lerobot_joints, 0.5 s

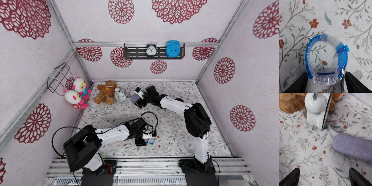R joints 34 122 90 -12 -19 -11, 437 64 108, 39 66 -64, 83 -56 -8, 80. L joints -52 92 43 -19 18 35, 160 16 22, -1 -48 -88, -100 2 0, 62. Camera -58 59 799, 64 -1 -77, -1 -100 0
{"right_j1.pos": 34.3, "right_j2.pos": 122.0, "right_j3.pos": 90.4, "right_j4.pos": -11.8, "right_j5.pos": -19.1, "right_j6.pos": -10.5, "right_grip.pos": 89, "left_j1.pos": -52.1, "left_j2.pos": 92.0, "left_j3.pos": 43.4, "left_j4.pos": -18.7, "left_j5.pos": 18.1, "left_j6.pos": 35.2, "left_grip.pos": 70}

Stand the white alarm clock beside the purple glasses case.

{"right_j1.pos": 40.3, "right_j2.pos": 127.4, "right_j3.pos": 98.3, "right_j4.pos": -2.5, "right_j5.pos": -9.6, "right_j6.pos": 4.5, "right_grip.pos": 90, "left_j1.pos": -52.1, "left_j2.pos": 92.0, "left_j3.pos": 43.4, "left_j4.pos": -18.7, "left_j5.pos": 18.1, "left_j6.pos": 35.2, "left_grip.pos": 69}
